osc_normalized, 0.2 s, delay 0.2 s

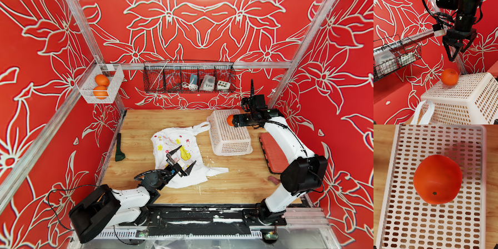R 435 -235 233, 59 10 -80, 15 -99 -1, 92. L 219 71 239, 65 -72 25, -60 -68 -41, 90. Camera -126 68 875, 64 1 -77, 0 -100 -1

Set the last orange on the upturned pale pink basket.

[0.000, 0.000, 0.000, -0.001, 0.003, 0.000, -1.00, 0.000, 0.000, 0.000, 0.000, 0.000, 0.000, -0.96]
